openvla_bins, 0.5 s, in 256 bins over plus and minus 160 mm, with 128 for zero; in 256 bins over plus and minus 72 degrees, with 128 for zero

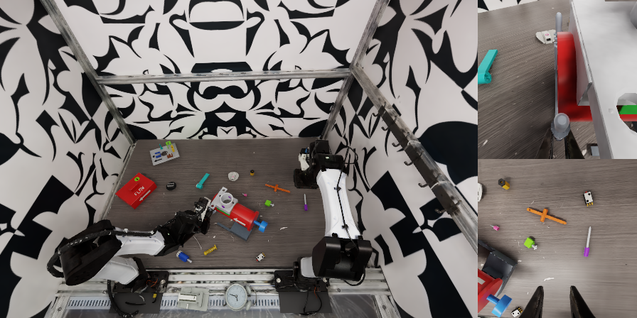R 240 95 818, -7 33 94, 100 4 6, 24. L -129 235 917, 46 -26 85, 85 40 -34, 10. Camera 921, -2 -62 -78

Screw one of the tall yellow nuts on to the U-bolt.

128 128 128 128 128 128 70 138 133 124 128 128 128 0
